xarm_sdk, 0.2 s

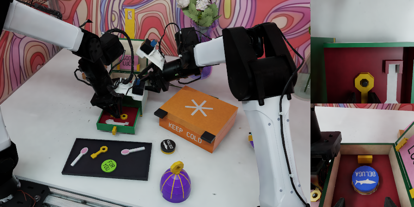R 391 88 103, -9 90 -43, 99 11 1, 44. L 298 132 42, 6 -31 -95, -99 -11 -2, 13. Camera -243 -130 566, 74 20 -64, 26 -97 0
right.set_servo_cartesian([391.4, 88.1, 103.0, 178.6, -64.7, 97.5])
right.set_gripper_position(407)
left.set_servo_cartesian([298.3, 132.1, 42.4, -178.7, -18.2, -83.8])
left.set_gripper_position(123)

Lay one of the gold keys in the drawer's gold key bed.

right.set_servo_cartesian([390.9, 87.0, 99.3, 180.6, -63.7, 95.6])
right.set_gripper_position(412)
left.set_servo_cartesian([293.4, 134.3, 43.8, -179.7, -17.8, -83.5])
left.set_gripper_position(115)
